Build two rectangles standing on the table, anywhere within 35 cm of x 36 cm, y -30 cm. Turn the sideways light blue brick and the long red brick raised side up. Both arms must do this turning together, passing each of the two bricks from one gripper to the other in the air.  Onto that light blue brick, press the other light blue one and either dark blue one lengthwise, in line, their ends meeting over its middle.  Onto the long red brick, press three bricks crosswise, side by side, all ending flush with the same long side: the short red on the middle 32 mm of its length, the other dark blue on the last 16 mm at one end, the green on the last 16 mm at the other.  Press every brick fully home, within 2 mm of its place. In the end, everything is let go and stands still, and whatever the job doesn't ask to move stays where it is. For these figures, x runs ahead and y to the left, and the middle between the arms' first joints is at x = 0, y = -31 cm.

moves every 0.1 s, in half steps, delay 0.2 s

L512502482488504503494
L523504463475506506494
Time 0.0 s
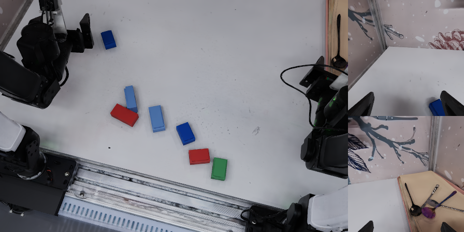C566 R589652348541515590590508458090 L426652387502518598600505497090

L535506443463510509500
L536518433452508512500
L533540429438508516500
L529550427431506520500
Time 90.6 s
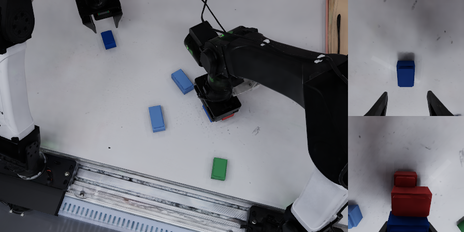C566 R517673329500600502542502409047 L446669391500600499594501533052

R504530491490500494490
R504526493493500496490
R502522493493500496490
R502522493493500498490
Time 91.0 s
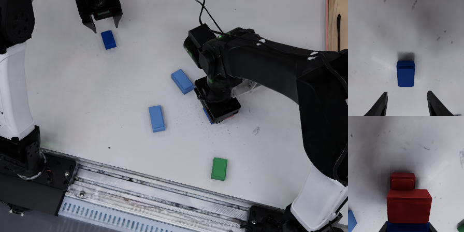C566 R517675329501600499542499409047 L446669391500600499594501533052

R502522493493500498490
R502522493493500498490
R502520493493500498490
R502518493495500497490
R502514493
R502512493
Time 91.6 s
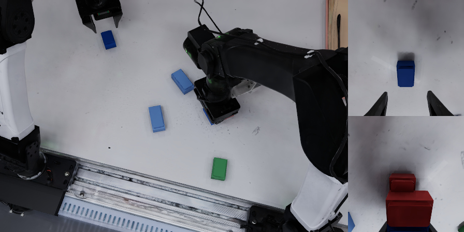C566 R517676329502600498542498409047 L446669391500600499594501533052

R502512493
R502512493
R502512493
R502512493
R502512493
R502512493
R502512493
R502512493
R501504498 L497522503
R500496500500500500490 L493546506
R500498500500500500518 L493562506
R500498500500500500518 L493572504
R500468500500500500514 L498562507
R499432502 L500546508
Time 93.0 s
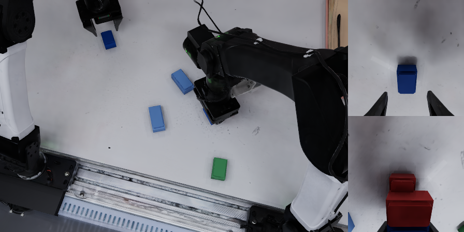C566 R517677329502600497542497409056 L445674390499600498594501534052

R497428503 L500528508
R497424497505482503500 L500518506
R503426481503466503500 L499516502
R503432472503452503500 L498514500
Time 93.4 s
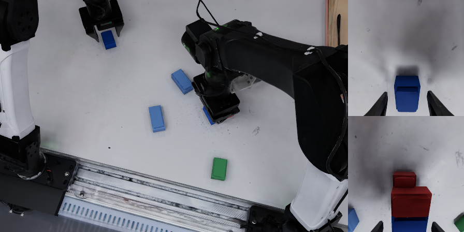C566 R517673330503600496543495410063 L445679391500600499594501534052

R500436475505446505500 L498514499
R497448474505442505500 L497514497
R496460470505438505500 L497512497
R498468468505438505500 L497510497
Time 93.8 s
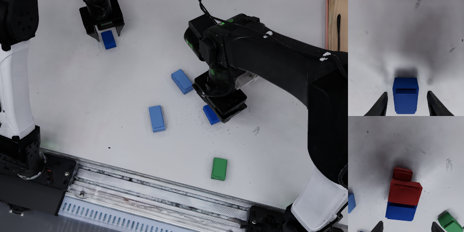C566 R518667327504600496559494420063 L445680392500600500594500534052

R501474465503438503500 L498504499
R500476467503438503500 L500500500500502500465
R498476468505436503500 L500500500502502500465
R498476468505436505500 L500498500502502500482
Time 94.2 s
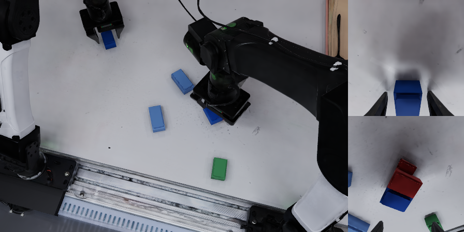C566 R518665323504600496580495440063 L445681391500600499594501533044

R500476467505436505500 L500498500500500500488
R499476471505436505500 L500468500500500500488
R499478471505436505500 L500438500500500500488
R496480478505454505500 L500440500
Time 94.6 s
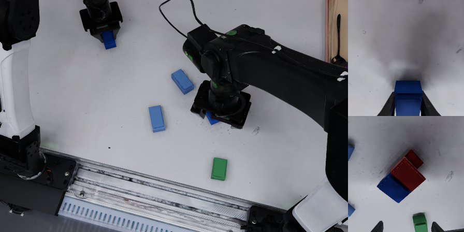C566 R519665319504600496594495466063 L445681391500600499594501533030

R497480480505458505500 L510418499
R497480482506460507500 L518402491503498497490
R499480480506460507500 L524388488505496497490
R496480478506458507500 L545400474507494496490
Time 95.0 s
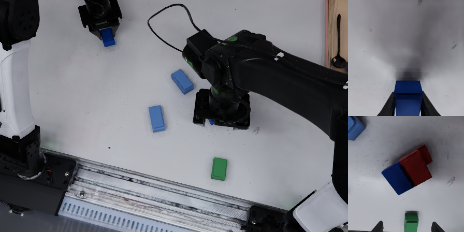C566 R519665316504600496599495486063 L445678391499600497594502533030

R495480481506458507500 L567424456505490497490
R493480479506458507500 L579448445503488497490
R495480479506458507500 L580462442501486498490
R495480479506456507500 L574468442501482496490
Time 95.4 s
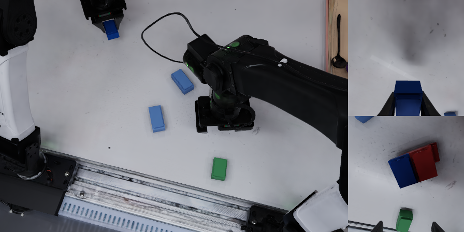C566 R519665313504600496600496507063 L451667388500600499594501533031

R495482479506456507500 L570468443503480495490
R496482478506456507500 L572468444503480495490
R496482478506456507500 L577466445505480495490
R497482480506458507500 L580468448505480495490
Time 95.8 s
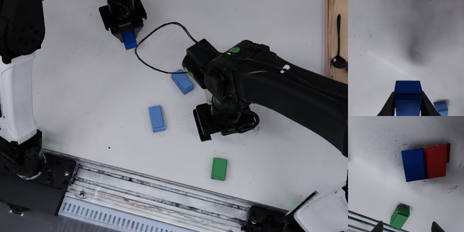C566 R519664311504600496597497524063 L462667380499600498593501536031

R495482481506458507500 L578468449506480492490
R495484479506458507500 L578466451506480492490
R496484478504456507500 L579466455506480492490
R496484478504456507500 L582466456506480492490
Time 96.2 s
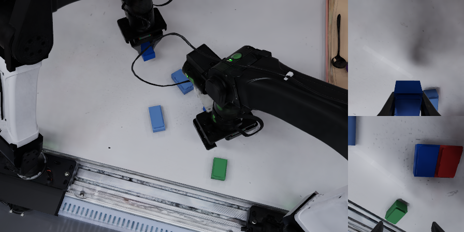C566 R520664308504600496589498545063 L476667370499600498591501542031

R495484479504456507500 L584466458506480492490
R494484477504458507500 L582474456504480493490
R495484474504454507500 L574500452501480498490
R497484474504454507500 L566522450500482500490
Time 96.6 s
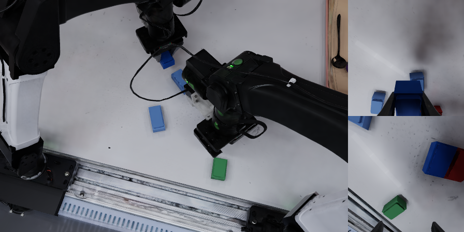C566 R520664306504600497580498560063 L487664363502600501589497546031

R496484476504458507500 L554528459500484500490
R497486474504454507500 L538530478501486498490
R497486472502448508500 L524530490503488497490
R498488469502442508500 L512522497501490498490
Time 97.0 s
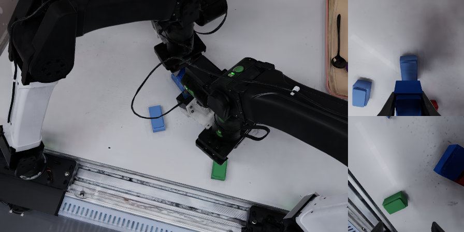C566 R520664303504600497566499575063 L497667355502600501587497550031

R496488470502440508500 L506514499500494500490
R497494466502438508500 L506506500
R497498466502438508500 L506500499
R495496474502454508500 L505500497
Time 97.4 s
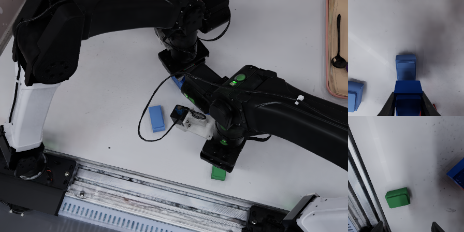C566 R520664300504600498546500589063 L500671354504600502585496553031

R492500486502470508500 L503498497
R490502494504482509500 L503498497
R490508492504488509500 L502496500
R492510492504490507500 L502496500
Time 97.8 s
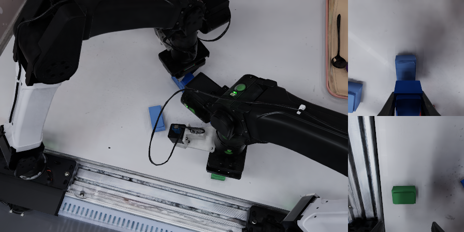C566 R521665296505600497523502597063 L500671354504600502584496554031

R488508495504490509500 L502496500
R489508497502492510500 L502496500
R489502497502494510500
R491498496502496508500
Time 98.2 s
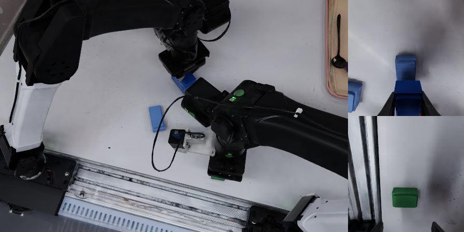C566 R521668295505600498519501598063 L500671354504600502584496555031

R491496496502496508500
R492496494501498506500
R492496494501498506500
R494496493501498506500
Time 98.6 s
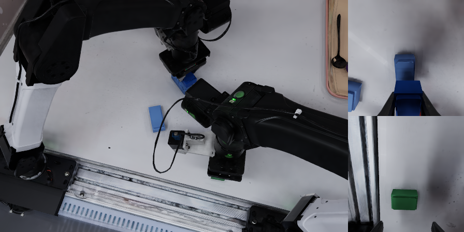C566 R521669296504600498517501598063 L500671354504600502584496554031

R492494494501498506500
R493494496501500506500
R493492498
R496496499
